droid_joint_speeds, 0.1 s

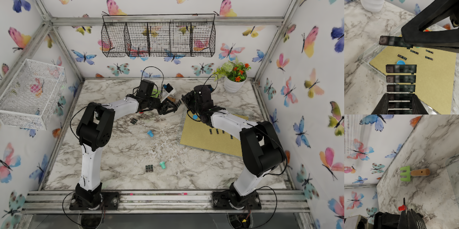R joints 25 97 60 7 -2 68, 445 -96 172, 78 39 -48, -25 -51 -82, 1. L joints -26 125 88 -5 47 15, 427 -38 115, 13 -87 -47, -92 -29 27, 31. Camera -142 -29 878, 57 0 -82, 0 -100 0

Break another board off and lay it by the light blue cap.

[-0.23, -0.17, -0.55, -0.04, -0.17, 0.30, 1.00, 0.00, 0.00, 0.00, 0.00, 0.00, 0.00, 0.78]
